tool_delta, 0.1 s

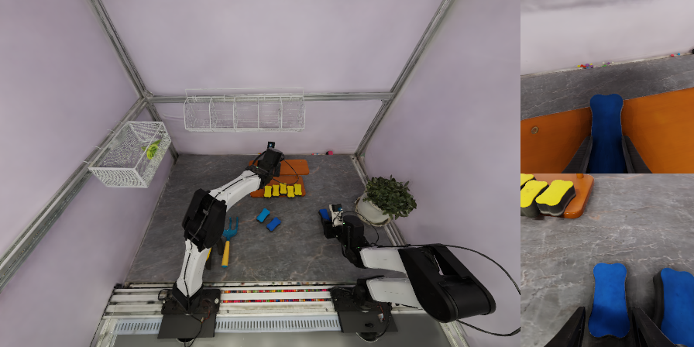R 312 767 349, -14 58 80, 99 1 16, 45. L 47 625 570, 14 58 80, 99 -1 -17, 29. Camera 794, 0 77 64, 100 0 0

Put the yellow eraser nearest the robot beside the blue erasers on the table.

R534497487496502503501 L506499494500499500486
